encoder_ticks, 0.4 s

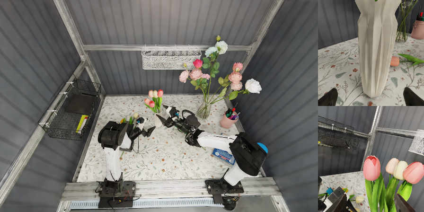R joints 41 95 49 56 -11 -13, 344 49 290, 60 79 15, 75 -61 24, 62. L joints -9 120 31 83 41 4, 391 127 82, 63 -77 -9, -77 -64 2, 86. Camera -110 74 887, 64 -1 -77, -2 -100 0
2516,3130,2603,2683,1926,1901,62,1940,3418,2396,2992,2510,2091,86

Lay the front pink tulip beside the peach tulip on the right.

2516,3130,2603,2683,1926,1901,62,1939,3413,2397,2989,2506,2093,86
